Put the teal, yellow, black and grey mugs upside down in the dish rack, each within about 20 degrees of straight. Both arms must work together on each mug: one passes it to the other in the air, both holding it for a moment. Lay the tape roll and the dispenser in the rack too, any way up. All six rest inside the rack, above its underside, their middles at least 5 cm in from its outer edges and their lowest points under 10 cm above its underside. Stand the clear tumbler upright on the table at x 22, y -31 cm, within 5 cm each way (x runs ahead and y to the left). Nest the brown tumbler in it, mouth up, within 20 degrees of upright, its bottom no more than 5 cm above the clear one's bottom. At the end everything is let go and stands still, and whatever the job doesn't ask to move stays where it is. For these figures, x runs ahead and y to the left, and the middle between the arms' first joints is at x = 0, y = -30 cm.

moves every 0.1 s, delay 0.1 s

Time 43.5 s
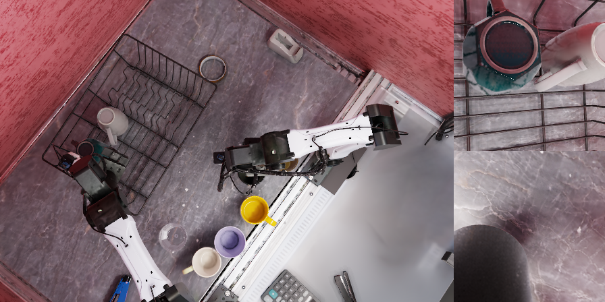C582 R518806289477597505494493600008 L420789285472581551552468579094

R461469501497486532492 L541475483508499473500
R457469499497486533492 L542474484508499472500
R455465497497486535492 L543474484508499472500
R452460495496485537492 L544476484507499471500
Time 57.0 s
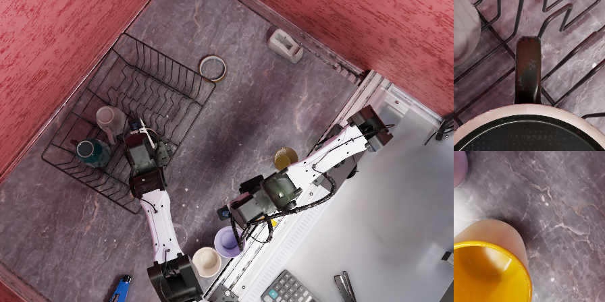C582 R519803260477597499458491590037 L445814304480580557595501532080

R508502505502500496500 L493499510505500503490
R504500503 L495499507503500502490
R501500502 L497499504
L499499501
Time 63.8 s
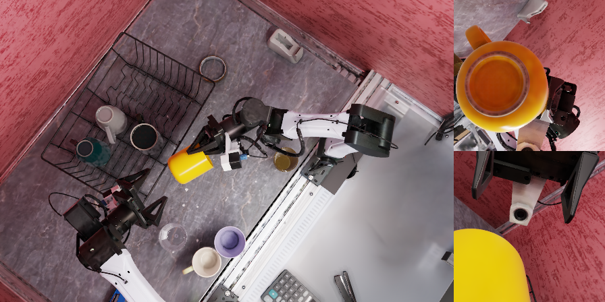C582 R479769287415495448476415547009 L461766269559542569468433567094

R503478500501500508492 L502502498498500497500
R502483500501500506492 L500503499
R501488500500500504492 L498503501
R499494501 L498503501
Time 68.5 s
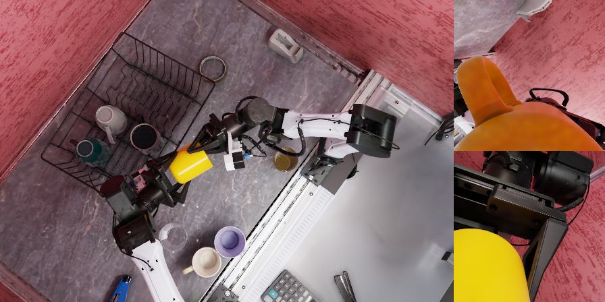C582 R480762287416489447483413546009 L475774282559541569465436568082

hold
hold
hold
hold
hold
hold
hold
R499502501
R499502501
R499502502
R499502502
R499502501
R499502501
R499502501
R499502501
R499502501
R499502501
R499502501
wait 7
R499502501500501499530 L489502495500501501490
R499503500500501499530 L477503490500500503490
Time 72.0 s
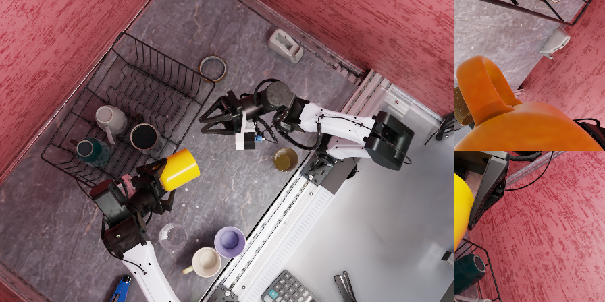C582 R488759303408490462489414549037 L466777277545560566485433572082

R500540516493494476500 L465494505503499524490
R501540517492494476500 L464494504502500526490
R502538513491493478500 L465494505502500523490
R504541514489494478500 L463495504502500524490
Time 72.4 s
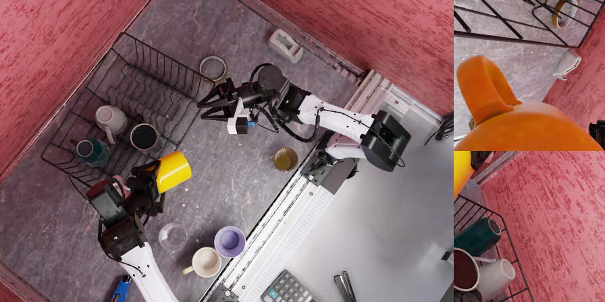C582 R486765315405504470479418554037 L460777276533569564498432573082

R505542515488494478500 L461495504501499526490
R506537512488494480500 L463495505501499524490
R507536512487494481500 L461494506501500525490
R508537512486494480500 L459495506500500526490
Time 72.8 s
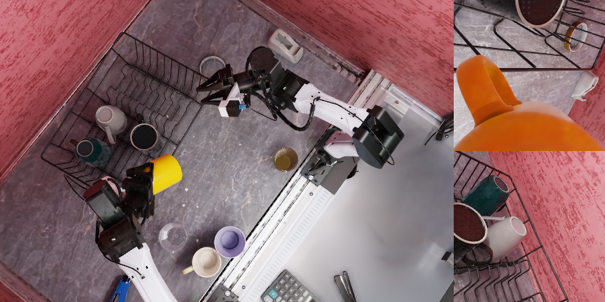C582 R485773327404518478472426561037 L454778275521576562511435575082

R508534509486494482500 L460495506500500525490
R509534510485494482500 L459496506499500526490
R510536511484495482500 L458496507499500527490
R510533510484495484500 L460495508499500525490
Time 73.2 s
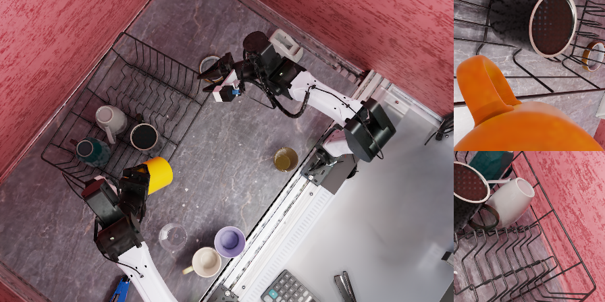C582 R486779337407532483465435567037 L448779274509581558523442578082

R511535511483496483500 L459497510498501526490
R512535511482497483500 L459497512498501527490
R511531509483497485500 L461496512498501526490
R513533509482497485500 L461497515498502527490
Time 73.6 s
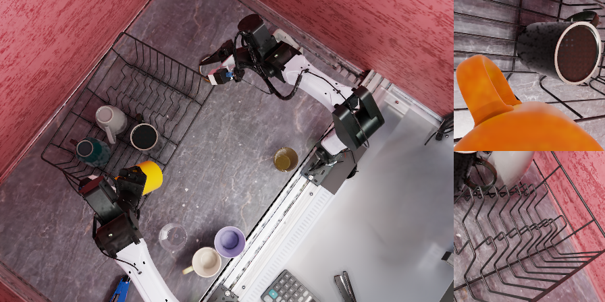C582 R487786349411545487461445574037 L441783272496586552534452581082

R514534509481497484500 L462498518497503528490
R513532508481497486500 L464497520498503527490
R514534508480498486500 L465499521497502527490
R515535506479499485500 L465500522497502527490
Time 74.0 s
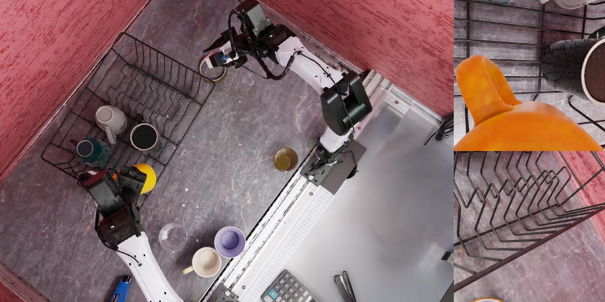C582 R490793360418557490459455580037 L437787273486588545545466583082

R514532505480499486500 L466500521497502526490
R515533505479499486500 L468505522496502526490
R517534505478499486500 L470508522495503527490
R516534503478499487500 L472510521494502526490
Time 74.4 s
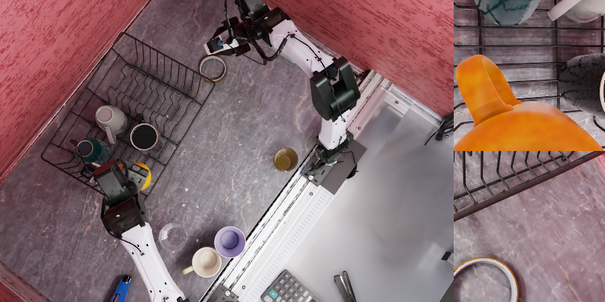C582 R493801371427568491459467585037 L434792276474588539554480582082

R517536502478500487500 L474519520495502524490
R518535499477500488500 L475524519496501522490
R516533497478501489500 L475525517497500520490
R513525489479499493500 L475513517500499518490
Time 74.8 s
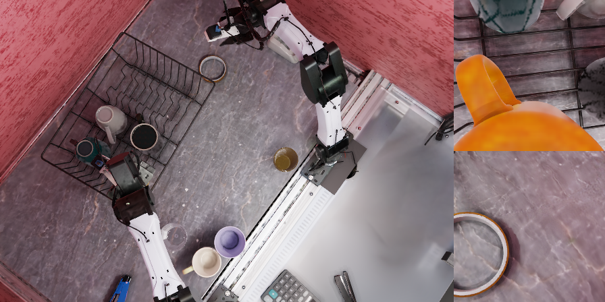C582 R498809382438578490460479589037 L434802278466588533561494579082

R506523479480498496500 L475507516503498516490
R499520474482497499500 L475503515505497514490
R496520474482497500500 L476504514505497513490
R495519475483498501500 L477504513505497512490
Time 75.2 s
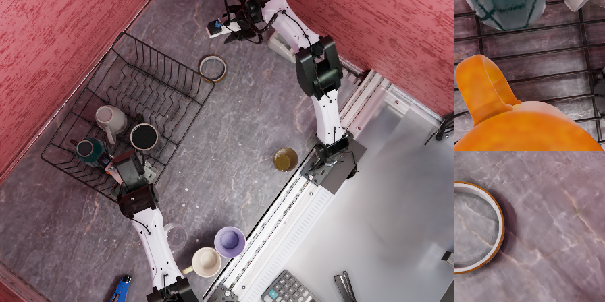C582 R501815385444582489461486591037 L434809279463587531562499578082

R494518475483498502500 L478503513504497511490
R493515474483498503500 L478502513504497511490
R492515474483498503500 L478501512504497511490
R492516474483498503500 L479501511504497511490
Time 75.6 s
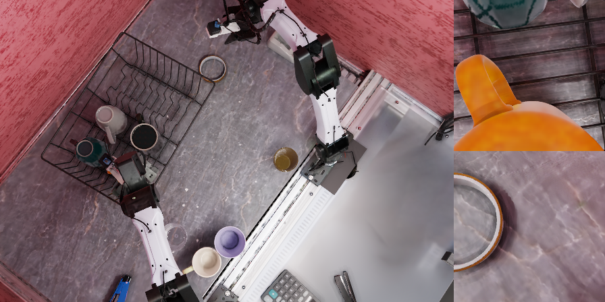C582 R501817385446583489462488592037 L433813280462587531562499578082

R491516474484497503500 L479501511504497511490
R491514474484497503500 L480502509503497510490
R491511474484497504500 L481502508502497509490
R492509474484497504500 L483502506501497508490
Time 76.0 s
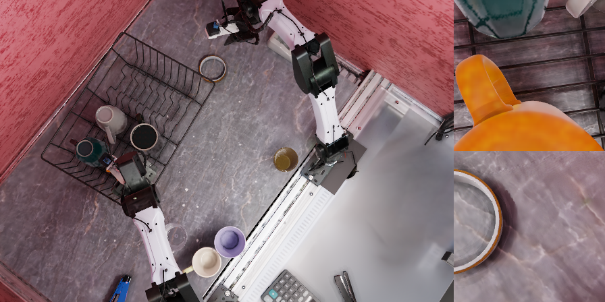C582 R500820385447584488462489592037 L432813281460585534562498578082

R493507474485497504500 L483502505501497508490
R493506474485497504500 L483502505501497508490
R493507473485497504500 L484502505500497507490
R493505475485498505500 L485501504500497506490
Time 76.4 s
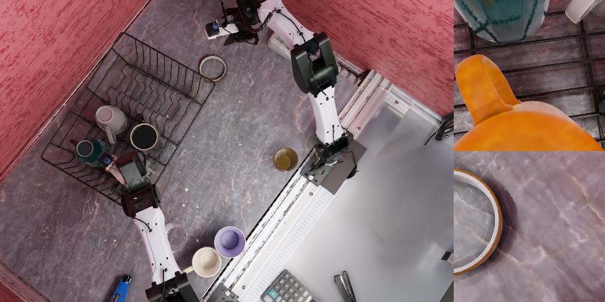C582 R500821385447584487462490592037 L431813282458584534562499578082

R493501478487498505500 L489501503500498505490
R495497482490499506500 L493501502499498503490
R495496487492499505500 L496501501
R496496491495499505500 L498501500
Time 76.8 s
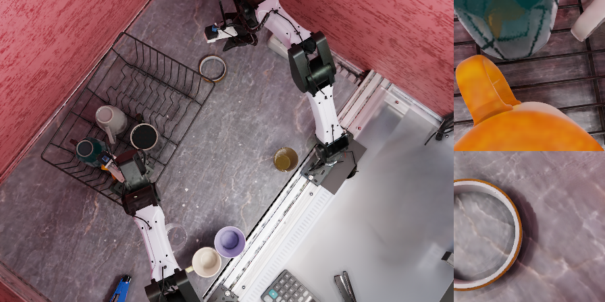C582 R499822381447582480461497592037 L429813283453581534561502579082

R497497493496499503500
R498499496
hold
hold
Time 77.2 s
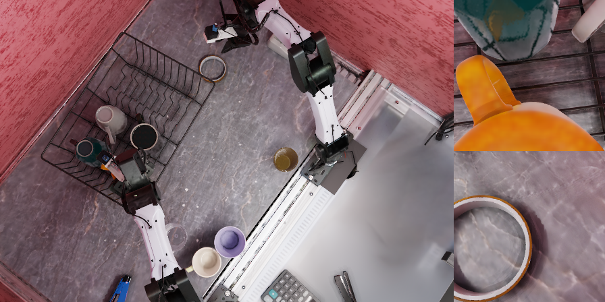C582 R498821379444579476461500592037 L429813283453582534561502579082

hold
R501502500
R501502501
R501502501
R501502501
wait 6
R493508497502500500500 L500501499500500499514
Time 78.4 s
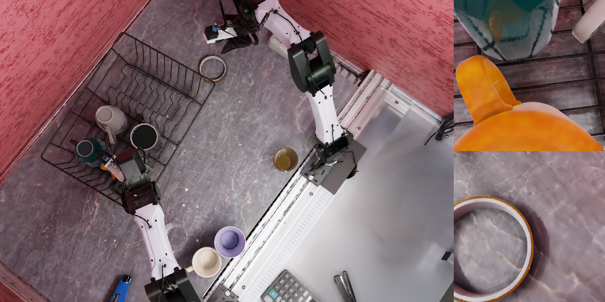C582 R498822379444579476461500592037 L429813283453582533561502579082

R485515492 L501502498500500499513
R477524490 L501502498500500499512
R473526494503501502500 L502499500
R476523500503502502500 L505491500
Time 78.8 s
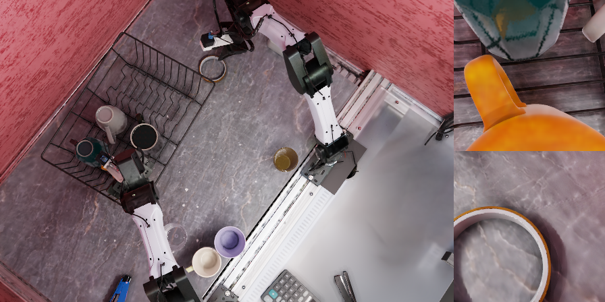C582 R494827374445579473458502591037 L427815283453582532560503580093

R482520504503503502500 L507485499
R486512507503503502500 L508478498
R489508507504503501500 L509471497
R492504507503503501500 L511465497
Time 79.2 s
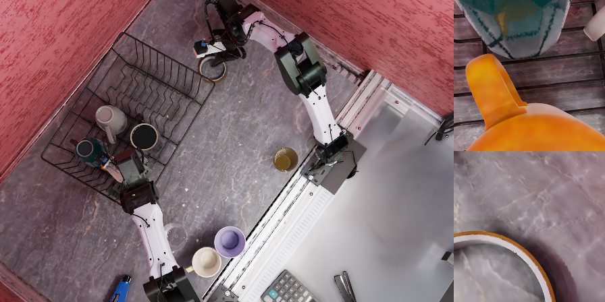C582 R490834373445579474458501591037 L428814282453583531559503581093

R495502505503502501500 L512461496
R497501505 L513457494502502501500
R498501504 L513452493502502501500
R498500505 L514446493503502502500
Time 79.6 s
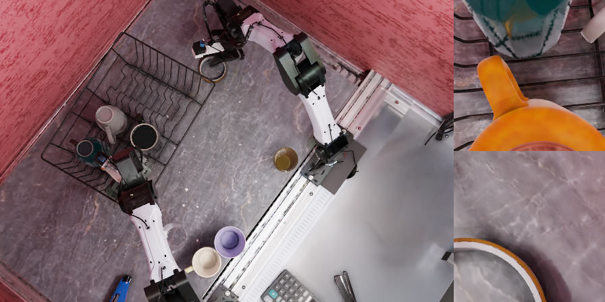C582 R489835373444579475459500591037 L428809281454584530559503581093

R498500504 L516444492503502502500
R498500504501502500462 L523455483499505500500
R499500502501501500462 L527466475496508498500
R499500502501501500484 L531478467494511496500
